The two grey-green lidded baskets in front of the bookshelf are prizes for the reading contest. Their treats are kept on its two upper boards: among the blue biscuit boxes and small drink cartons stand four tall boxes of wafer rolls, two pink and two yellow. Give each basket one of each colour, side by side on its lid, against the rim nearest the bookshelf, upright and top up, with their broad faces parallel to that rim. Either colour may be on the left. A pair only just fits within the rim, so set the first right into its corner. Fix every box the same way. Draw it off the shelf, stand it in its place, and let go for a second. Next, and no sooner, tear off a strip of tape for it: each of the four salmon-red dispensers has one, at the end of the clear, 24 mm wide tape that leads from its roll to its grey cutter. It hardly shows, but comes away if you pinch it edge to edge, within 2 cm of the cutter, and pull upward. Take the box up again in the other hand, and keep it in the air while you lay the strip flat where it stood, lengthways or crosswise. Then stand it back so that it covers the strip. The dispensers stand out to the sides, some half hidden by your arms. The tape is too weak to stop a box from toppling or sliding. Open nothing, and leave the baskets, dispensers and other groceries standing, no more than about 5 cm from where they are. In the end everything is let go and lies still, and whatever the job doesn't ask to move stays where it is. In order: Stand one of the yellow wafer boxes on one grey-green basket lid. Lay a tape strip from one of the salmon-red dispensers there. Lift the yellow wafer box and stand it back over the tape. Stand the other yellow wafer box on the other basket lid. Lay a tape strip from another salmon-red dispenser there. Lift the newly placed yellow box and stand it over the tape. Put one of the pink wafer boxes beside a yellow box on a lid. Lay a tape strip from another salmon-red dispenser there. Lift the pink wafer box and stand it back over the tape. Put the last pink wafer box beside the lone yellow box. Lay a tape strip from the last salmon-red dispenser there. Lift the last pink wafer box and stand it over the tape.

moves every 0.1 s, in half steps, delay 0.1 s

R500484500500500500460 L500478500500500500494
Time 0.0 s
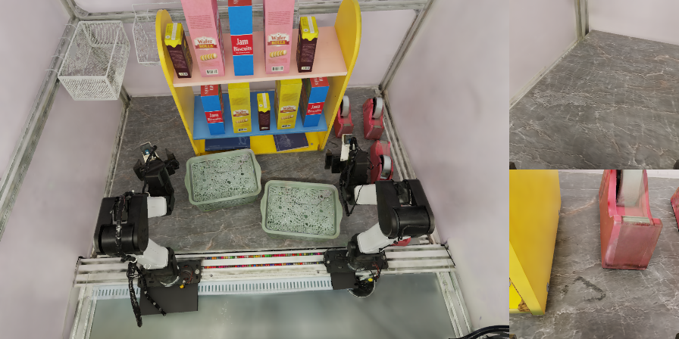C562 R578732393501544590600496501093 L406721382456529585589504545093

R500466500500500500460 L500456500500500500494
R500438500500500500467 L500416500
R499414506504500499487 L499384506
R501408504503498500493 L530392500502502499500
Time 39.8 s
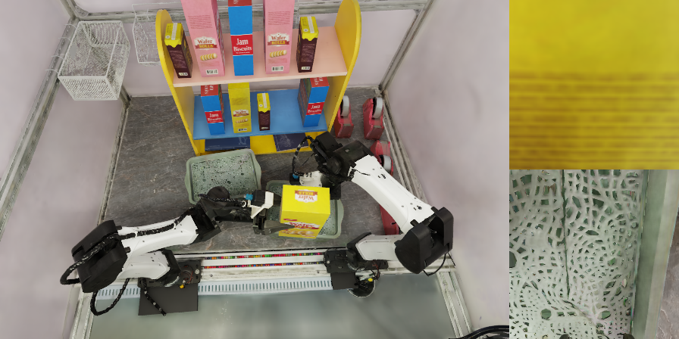C562 R549716339491600502511499599032 L525678308600493493493501400057

R529464492493522517500
R530462498497528527500
R532470496498530531500
R528478494498530531500
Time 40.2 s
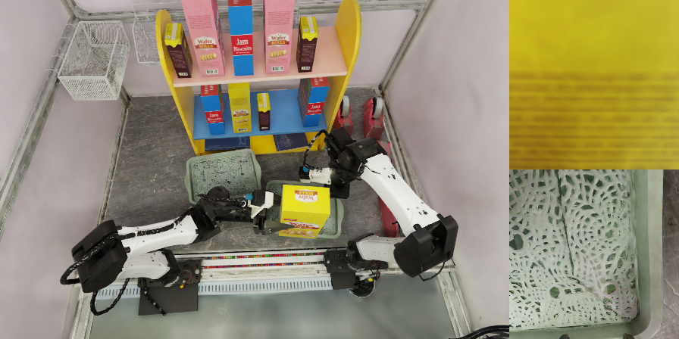C562 R556711339480598501531505595032 L525678308599493493493501400057

R526490491496528532500
R523498488495526534500
R523500491496528535500
R521500492499526536500
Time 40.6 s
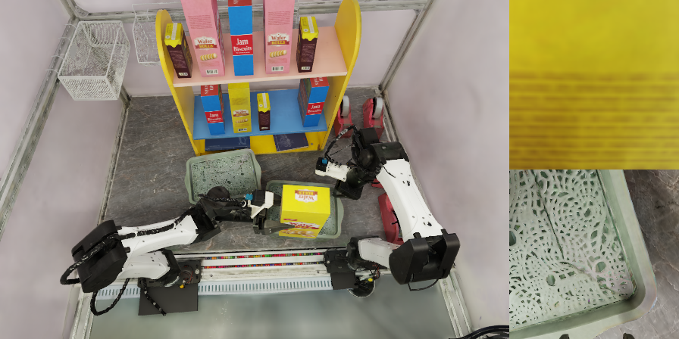C562 R562711339467595503546514588032 L525678308599493493493501400057

R520500493500526534500 L512504521
R517500493500526534500 L526506543
R513498493501524532500 L539510563
R510496493501520529500 L539506571503500498504
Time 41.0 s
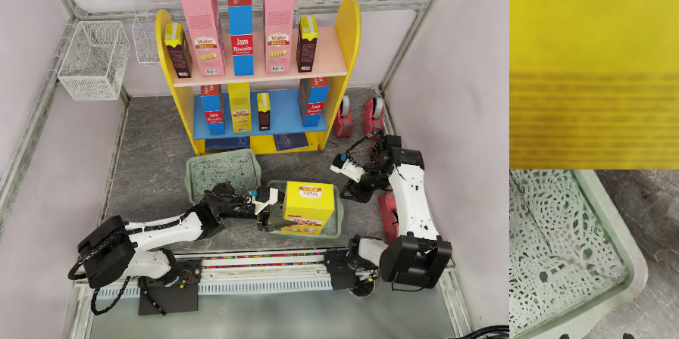C562 R568713339453588509561525575032 L530681316600496495494498400057

R508496494502518526500 L539498568505502494500
R507496493503516525500 L539498563507504493490
R507498493500516524500 L540502562507504493490
R507498493500518524500 L540508562507504493490
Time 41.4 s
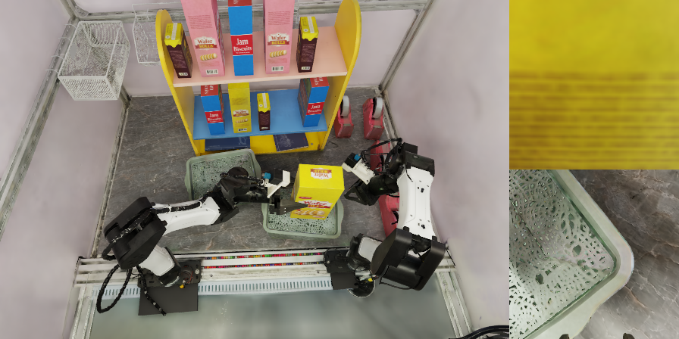C562 R571713339447583515567531568032 L537683327600496495495498400057

R501496494501510519500 L527504540505504494490
R504498495501514522500 L523514535505504494490
R506498495502516523500 L522520531505506494490
R508500494499518523500 L525524534505504494490
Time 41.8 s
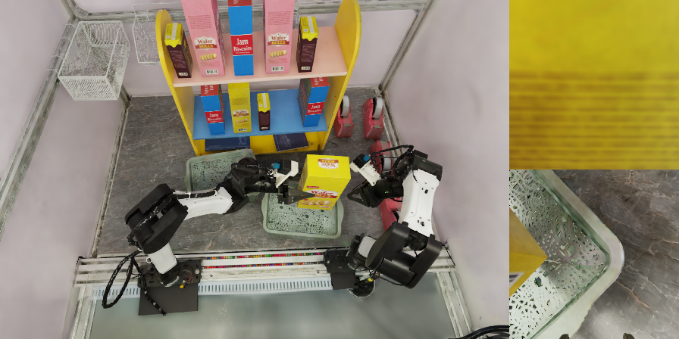C562 R574714339441578520571537560032 L543686334600495494494499400057

R511500495499522526500 L516530518504502495490
R513500493501524529500 L507526500505502494490
R508498494500520524500 L501512492505504494490
R504496495501516522500 L500516493505502494490
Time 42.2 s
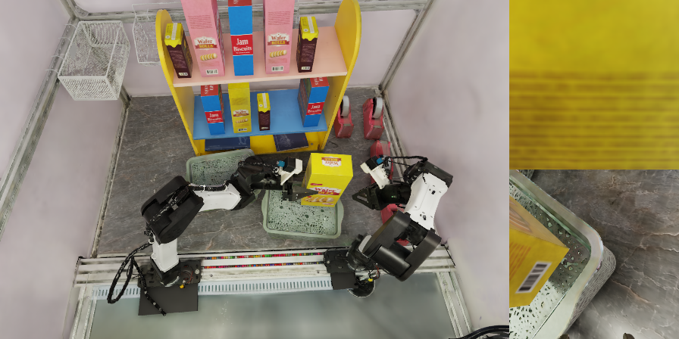C562 R578716338437572528574547548032 L545692337600494494494500400057

R500494497502512520500 L498522494
R502496496502514520500 L497526492
R502496496501514519500 L496530491
R496492495502508513500 L495524489
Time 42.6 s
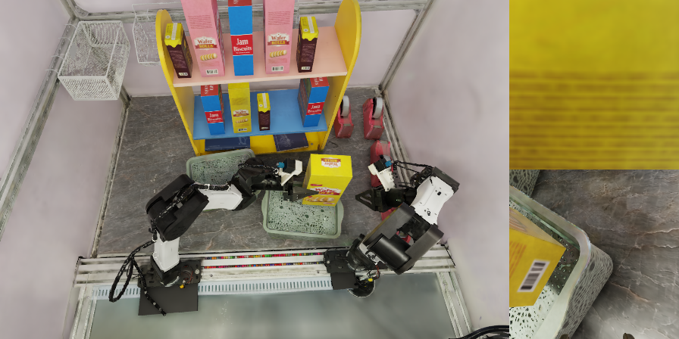C562 R580716338434567534574552542032 L546693338600493494494501400057

R496492495502508513500 L496528491
R496494495501510514500 L499530491
R499496496500512517500 L499536491
R496494495501508514500 L497532490
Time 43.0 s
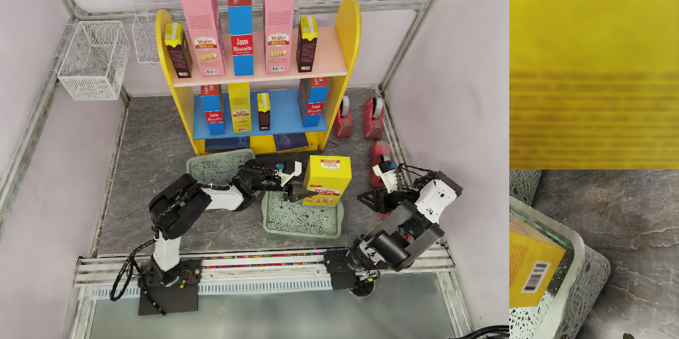C562 R581716338434565538575555538032 L546695338600492494494502400057

R493492497501504512500 L496524488
R490490497501502509500 L496516488
R489490495500500507500 L496516488
R489492495500500507500 L496516488
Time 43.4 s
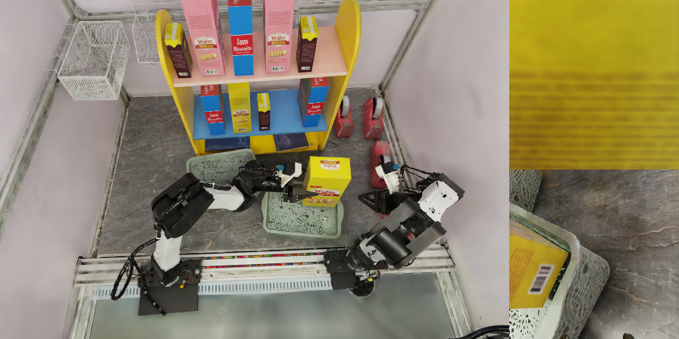C562 R582716338433563539574556536032 L546696338599492494494502400057

R489492495500500507500 L497516490
R490494497500500507500 L498510494
R494496499 L500504497
R497498500 L500506497
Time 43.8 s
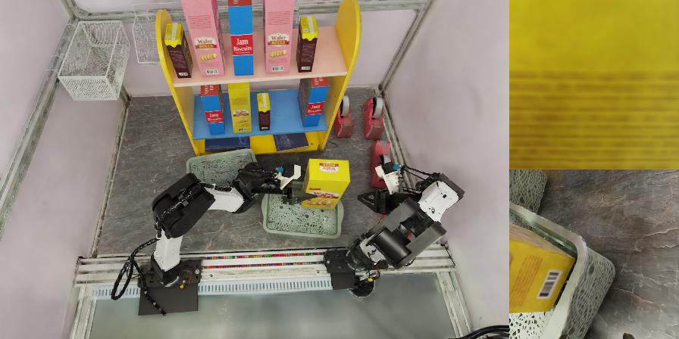C562 R581715338431561539572558537032 L545697337599492493494502400057

L499504498
L499504498
L500504500
L500504500
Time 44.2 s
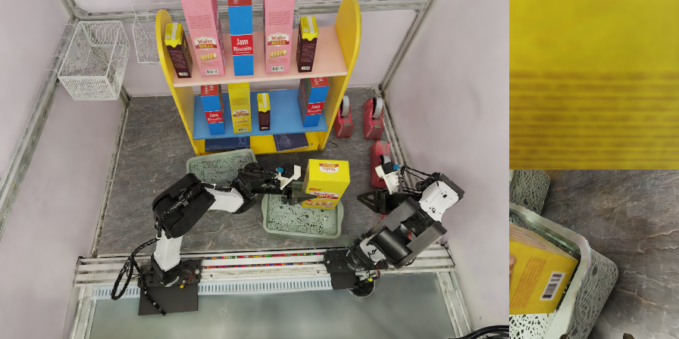C562 R581715338431561539572559537032 L545697337599492493493502400057

L500504500
L500504500
L500504500
L500504500
L504502505
L507500510
L509498513
L510496517500500500490
L509496516
L505496514
L504496512
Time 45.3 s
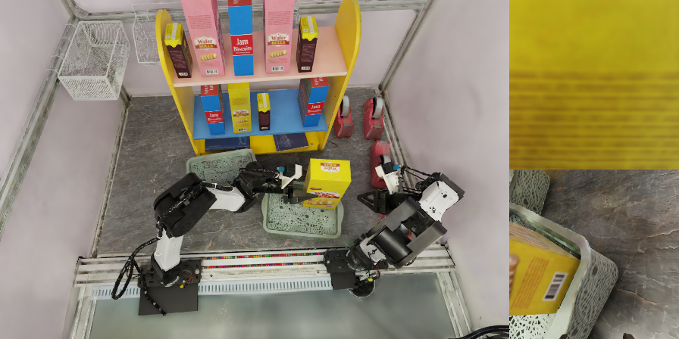C562 R581715338431561539572559537032 L546697337599492493493502400057

L504496512
L504496512
L504496512
L503498510
L501498509
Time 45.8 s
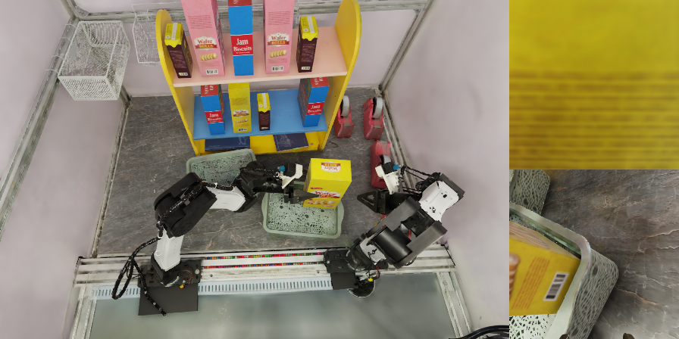C562 R581715338431561539572559537032 L547697337599492492492501400057

L502498506
L501498504
hold
hold
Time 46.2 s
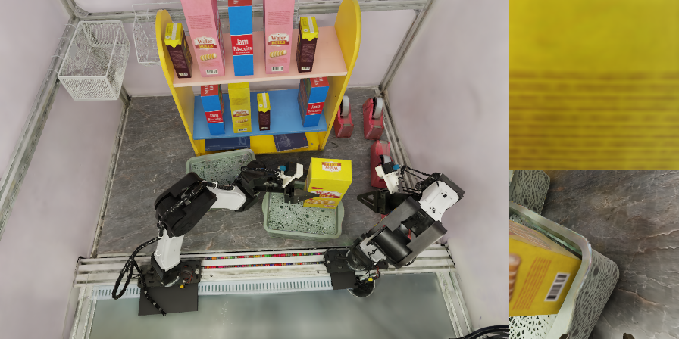C562 R581715338431561539572559537032 L547697337599492492492501400057

hold
R500500500500500500509 L500498503502498499531
R500500500500500500509 L500498503502498499531
R500500500500500500505 L498498501500498500520
L498494501
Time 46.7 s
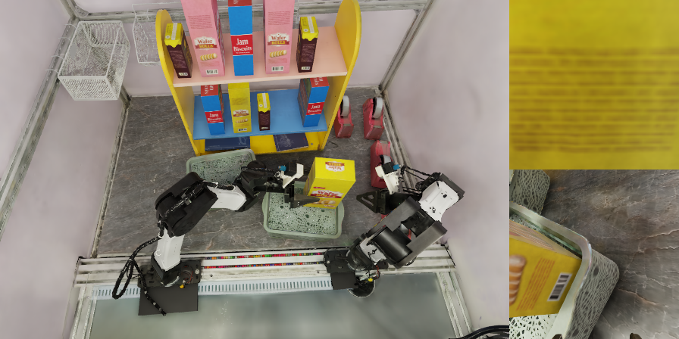C562 R581715338431561539572559537039 L547698338599493492492501400086

L498492501
L497492500
L499492498
L499492498
L484492502
L470490502
R497492510502498499500 L455490503
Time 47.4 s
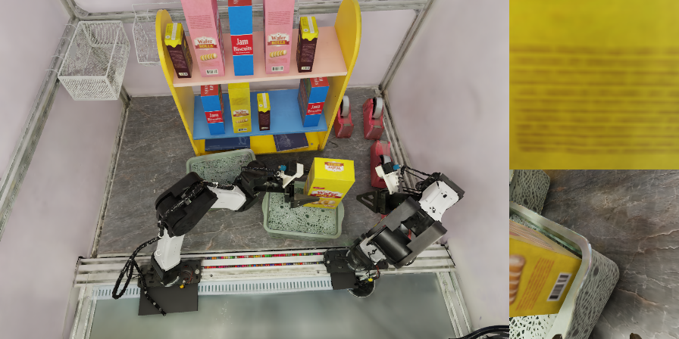C562 R581715338431561539572559537039 L545699340600494495495500400086

R496484518502494496500 L447486499
R493472535504490495500 L445480493504504495500
R494458549508488494500 L445478488505506494500
R493448562510488493500 L438476496505496496500
